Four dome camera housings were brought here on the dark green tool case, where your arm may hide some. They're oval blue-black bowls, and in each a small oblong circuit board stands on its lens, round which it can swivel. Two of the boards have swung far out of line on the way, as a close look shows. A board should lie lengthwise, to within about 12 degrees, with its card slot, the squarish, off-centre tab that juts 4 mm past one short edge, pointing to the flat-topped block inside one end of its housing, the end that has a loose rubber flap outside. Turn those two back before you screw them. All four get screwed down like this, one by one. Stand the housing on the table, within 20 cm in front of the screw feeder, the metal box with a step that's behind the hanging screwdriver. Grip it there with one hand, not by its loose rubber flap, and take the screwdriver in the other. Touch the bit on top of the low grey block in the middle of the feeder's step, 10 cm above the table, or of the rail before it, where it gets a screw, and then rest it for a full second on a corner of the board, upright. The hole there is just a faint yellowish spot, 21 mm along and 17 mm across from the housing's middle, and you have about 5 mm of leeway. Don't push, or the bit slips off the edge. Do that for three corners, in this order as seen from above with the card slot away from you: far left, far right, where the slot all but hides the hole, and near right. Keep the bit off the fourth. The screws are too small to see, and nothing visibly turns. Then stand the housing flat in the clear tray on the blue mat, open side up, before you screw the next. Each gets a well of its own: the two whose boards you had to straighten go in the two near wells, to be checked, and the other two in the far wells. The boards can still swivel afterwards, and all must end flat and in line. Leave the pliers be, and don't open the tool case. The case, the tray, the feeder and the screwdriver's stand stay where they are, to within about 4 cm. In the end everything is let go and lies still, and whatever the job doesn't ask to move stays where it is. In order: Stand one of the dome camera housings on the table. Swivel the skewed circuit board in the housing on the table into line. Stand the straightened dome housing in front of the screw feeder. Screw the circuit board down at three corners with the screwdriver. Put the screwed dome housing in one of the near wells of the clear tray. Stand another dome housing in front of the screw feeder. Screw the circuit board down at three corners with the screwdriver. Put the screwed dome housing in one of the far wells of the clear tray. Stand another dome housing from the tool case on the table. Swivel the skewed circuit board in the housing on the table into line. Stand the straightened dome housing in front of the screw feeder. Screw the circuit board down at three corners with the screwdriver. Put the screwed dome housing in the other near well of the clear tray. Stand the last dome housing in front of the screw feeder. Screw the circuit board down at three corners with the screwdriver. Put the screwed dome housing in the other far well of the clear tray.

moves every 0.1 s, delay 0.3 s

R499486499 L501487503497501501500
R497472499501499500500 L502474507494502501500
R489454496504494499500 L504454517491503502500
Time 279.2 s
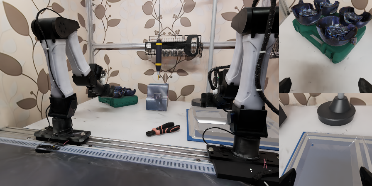C511 R591554457508544590599505489097 L451550490514547587599497486097

R482441495506490499500 L506441523489504503500
R469444489507483499500 L507449528483505505500
R458451484506477499500 L508464528477505506500
R451457480506474499500 L508479531472506508500
R448457480506472499500 L508488532470506508500
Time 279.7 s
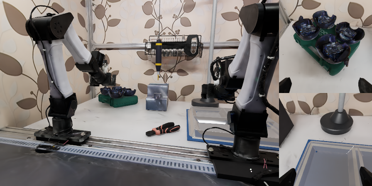C511 R590540455505538592600505492097 L453532499515550585599497484097

R452456482507474500500 L506494522474505507500
R456458484507476500500 L503497511478504506500
R461463485506478500500 L501501502481504505500
R463465485506479500500 L499505497486503504500
R466465486506481501500 L498507495490502503500
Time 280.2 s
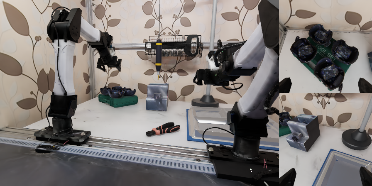C511 R575522448480527594598504519097 L458516518515568572598500479097

R469467487506483501500 L497509492493501502500
R473470488506485501500 L498504496496501501500
R480477491505488500500
R483479492505490500500 L499498501
R484479493505491500500 L499498502
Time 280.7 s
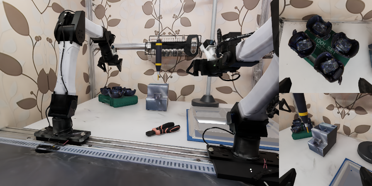C511 R564511443461521590592503539097 L458517517514578562597500477097

R484478493505491500500 L499499502
R486477493505492500500
R487478494505493500500
R487479493505493500500
R487480493505493500500
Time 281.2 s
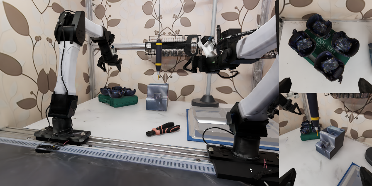C511 R560508441454518587589504546097 L458516517514578561597500477097

R489480494505493500500
R491482495504494500500
R492484496504495500500
R494487497503496500500
R494488497503497500500
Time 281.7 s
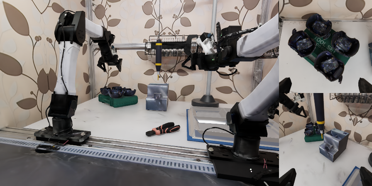C511 R557505440450516585586503550097 L458517517514578561597500476097

R495488497503497500500
R495488497503497500500
R496489497503497500500
R496492498502498500500
R497496499
hold
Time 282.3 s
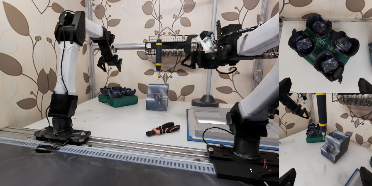C511 R556503440448515584585502552097 L458517517514578561597500476097

hold
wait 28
L502505500499495500500
L503510499498491500500
L506517498496485501500
L508525497494480501500
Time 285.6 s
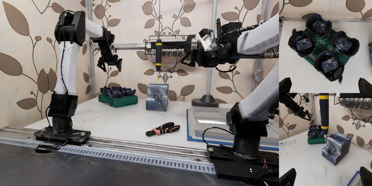C511 R556501439447514583584502554097 L458517517514578561597500477097

L510530495492477501500
L507531494491474501500
L503529493491472501500
L502528491491471501500
L502529489491471501495
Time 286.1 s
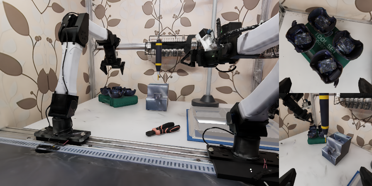C511 R556501439447514583584502554097 L461523518504581559600499494097

L501531487491471501495
L501532486490471501500
L500530486490473501500
L498523486492479502500
L497520485492481502500
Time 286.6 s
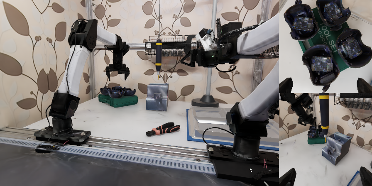C511 R556501439447514583584502554097 L465532518489586551597497525093

L496518484493483502500
L498517486493485503500
L498518485493487503500
L497515486493491504500
L497514486494491504500
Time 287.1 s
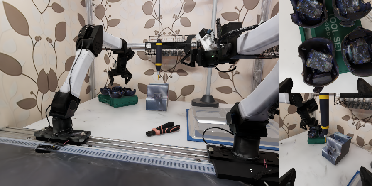C511 R556501439447514583584502554097 L467538517482589542588495548093

L497513487494491504500
L498515487494491504500
L498515487493492505500
L496513486493494505500
L495509487494497505500
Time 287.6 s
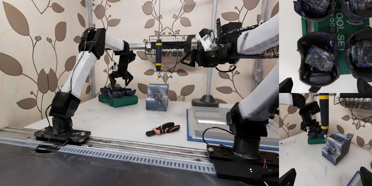C511 R556501439447514583584502554097 L468542517479590538582495558093

L495507486495498506500
L495506487495499506500
L495506487495499506500
L495506489496500505500
L496505493497500504500
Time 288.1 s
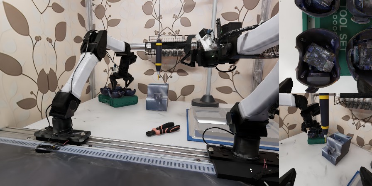C511 R556501439447514583584502554097 L469543516478591535578495562093

L497505495498500503500
L497505497
L499505498
L500504499
L500502499
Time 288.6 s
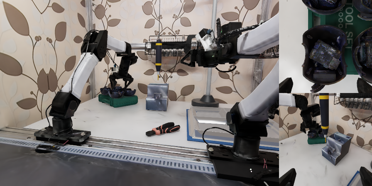C511 R556501439447514583584502554097 L468544514474591532578500562092

L501501500
hold
hold
hold
hold
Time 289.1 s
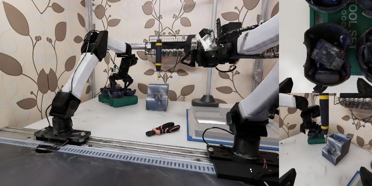C511 R556501439447514583584502554097 L467545513473591531578502562092

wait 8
L501502502
L501505503
L500507503
L500510502
L498513502
L497516502
L495519503
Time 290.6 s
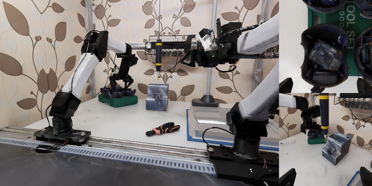C511 R556501439447514583584502554097 L468546514473591532578501562092

L494521504
L494519505
L495516505
L494511504
L494507503
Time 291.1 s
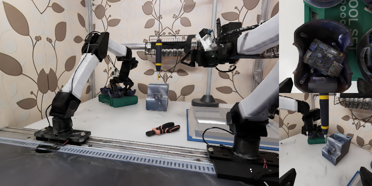C511 R556501439447514583584502554097 L468551514473591532578501562092

L493505502
L493504501
L493504500
L493504500
L494503500498500500470
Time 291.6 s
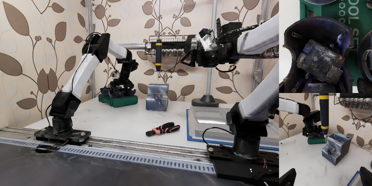C511 R556501439447514583584502554097 L468553515474591533579501562092

L496502500499500500470
L499502499499501500484
L501502498499501499487
L501502498499500499487
L501502498499500499487
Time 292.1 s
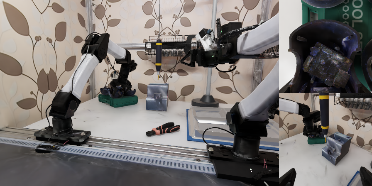C511 R556501440447514583584502554097 L466554516473591532578501562076

L501502499
L501502499
L501501499
L501501499
L501496499
L501490499
L501481499
L500473499
L501469500
L499468502
L498475501
L498483501
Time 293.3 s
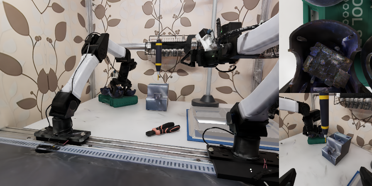C511 R556501440447514583584502554097 L467552515475592530579501562076

L498489501
L498488503502500502490
L499487504503500502490
L499486505504500502490
L499487505504500501490
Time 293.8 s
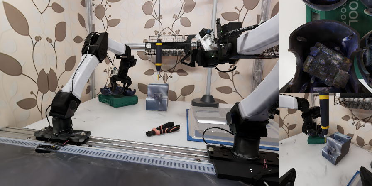C511 R556501440447514583584502554097 L467548514475593528579502561076

L498492503503500502490
L498494501502500502490
L498494501
L499495501
L500496501
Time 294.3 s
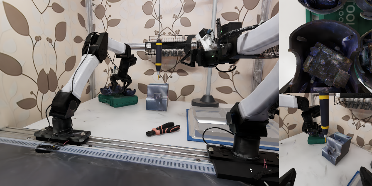C511 R556501440447514583584502554097 L467546515475592530579502561076

L501497500
L501497500
L500497500
L500497500
L501497500
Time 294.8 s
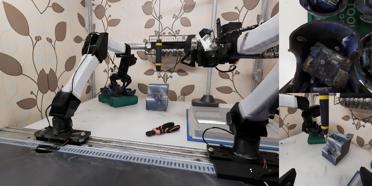C511 R556501440447514583584502554097 L466545516473591530579502562076

L501497500
L500497500
L500497500
L501498500
L501498500
L500498500
L500498500
L500498500
L503498491501498500490
L506499482500496500490
L508501469500493500490
L512502460500491500490
L510504467500491500490
L509504468501490500490
L507505465501488501490
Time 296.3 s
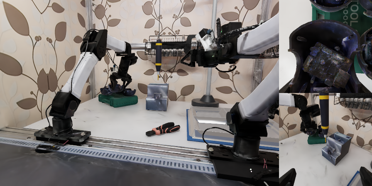C511 R556501440447514583584502554097 L467544510473591530577502564076

L505507462499488501490
L509506459500488501490
L508506456499487501490
L505507456499487502490
L504515456498487503490
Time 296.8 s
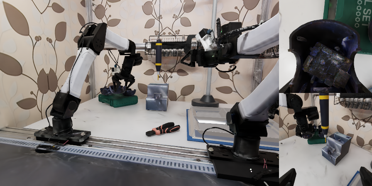C511 R556501440447514583584502554097 L473543496471591529571500571076

L503522457498487503490
L501525461498488503490
L501532467498489503490
L502536473499490502490
L502538477500491501490
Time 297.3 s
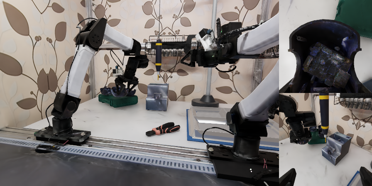C511 R556501440447514583584502554097 L478546481469591526562499578076

L501532482500493501490
L501529487500494501490
L501527490500495501490
L499528489498496502490
L498528488497497503490
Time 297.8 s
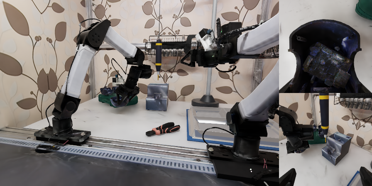C511 R556501440447514583584502554097 L479556471466591523555500583076

L497527489497498504490
L496524490496498504490
L495524490495499505490
L494525491495499505490
L493528490495499506490
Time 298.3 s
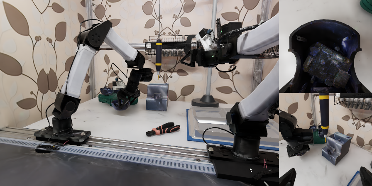C511 R556501440447514583584502554097 L481561470468591525553495585076

L492529489494499506490
L492527490494499506490
L492525490494499506490
L492523490494499506490
L491522489494499506490
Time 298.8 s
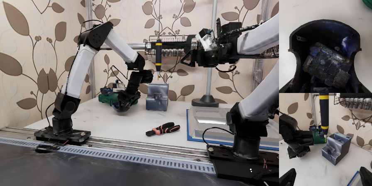C511 R556501440447514583584502554097 L481563471469592525552494585076

L491521489494499506522
L491520489494499506522
L491519489494499506516
L491519489494499506500
L491517489494500506500
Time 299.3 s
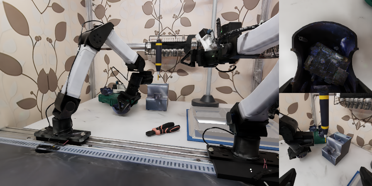C511 R556501440447514583584502554097 L482564471469592526552494585089

L494511492496500504500
L497504495498500502500
L498500497
L498500498
L498500498
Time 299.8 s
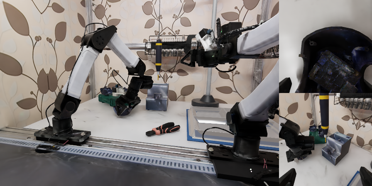C511 R556501440447514583584502554097 L480569469465591522552500585097

L499500498
hold
hold
hold
hold
hold
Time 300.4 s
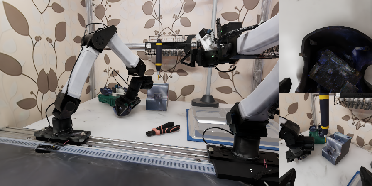C511 R556501440447514583584502554097 L480569468464591521552501586097

L502499502
L503497503
L505490504
L508482505
L510470505
L510463503
L507463500500504499500
L504465499499507498500
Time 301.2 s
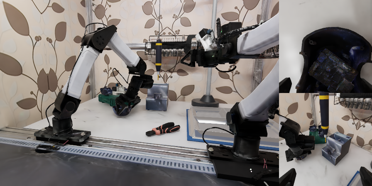C511 R556501440447514583584502554097 L480567468463591520552502586097

L502472500499514496500
L503477503499519494500
L504483505499524492500
L505490507498527492500
L507493510498528491500
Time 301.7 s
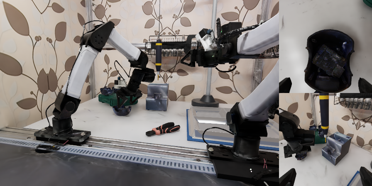C511 R556501440447514583584502554097 L481558468463591521558505581097

L508492513498528491500
L509491514499529490500
L510490514499529490500
L510490513499530490500
L510490514499530490500
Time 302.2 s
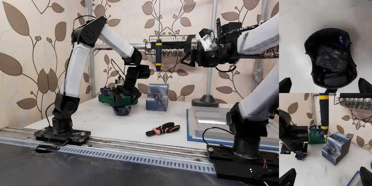C511 R556501440447514583584502554097 L479557466473594523580508560097

L510490513499530491500
L510490513499530491500
L511489513499530491500
L510489513499530492500
L509489513500530492500
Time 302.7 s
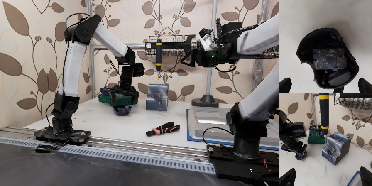C511 R556501440447514583584502554097 L478558467485597521595508530097

L509488512500530492500
L509488512500530492460
L509488512500530493460
L509487513500530493471
L509487513500530494492
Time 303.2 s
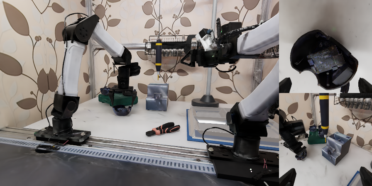C511 R556501440447514583584502554097 L477559468493599515600507500097

L508487514500530494500
L509488514500530495500
L508491514499530496500
L507494513498530497500
L506494512498530497500
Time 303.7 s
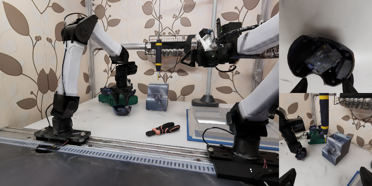C511 R556501440447514583584502554097 L477558468500600509593504463050

L505494512498530497500
L505493512499530497500
L506493512499530498500
L505494512499530498500
L505494512499529498500
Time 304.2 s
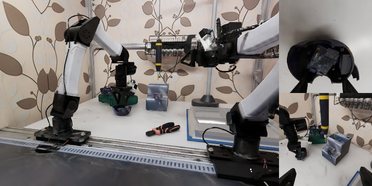C511 R556501440447514583584502554097 L476558469499600502575502434050

L504495511500526498500
L504494511501523498500
L505494511502516497500
L506494512503510496500
L506494513503505496500
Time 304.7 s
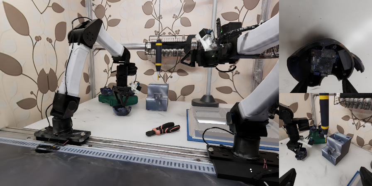C511 R556501440447514583584502554097 L476558470496600497549499413050

L506494513503503496500
L506494513504501496500
L506494513504501496500
L506495511504500496500
L505496509503500496500
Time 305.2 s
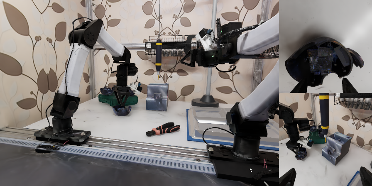C511 R556501440447514583584502554097 L475558470496600496539498408050

L504498505502500497500
L504499503
L504499502
L503499501
hold
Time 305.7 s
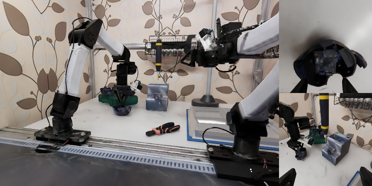C511 R556501440447514583584502554097 L476557473498600498539499408050

hold
hold
hold
L499505499
L498510499
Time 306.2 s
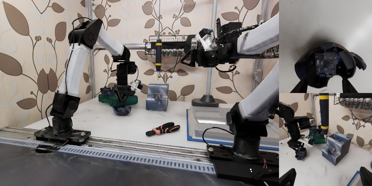C511 R556501440447514583584502554097 L477557473499600499539499408050

L498515498
L496518496
L495518495
L496515496
L496514496
L495514496498499502500
L495514495497499502500
